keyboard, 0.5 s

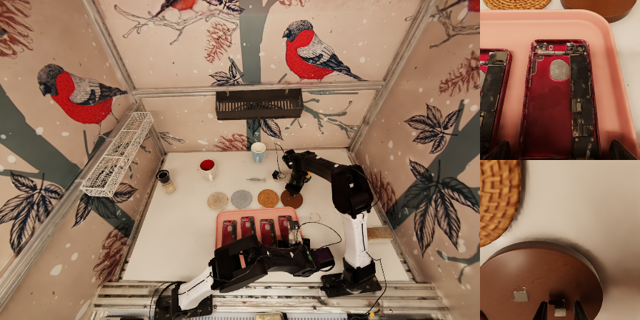R 228 832 527, 1 100 -1, 55 1 84, 21. L 175 845 300, -3 69 72, 100 0 4, 78. Camera 863, -3 74 67, 100 4 0

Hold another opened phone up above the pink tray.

R> d7 r44 s43 k2 q3 l1 L> a48 r36 s11 k2 e1 j1
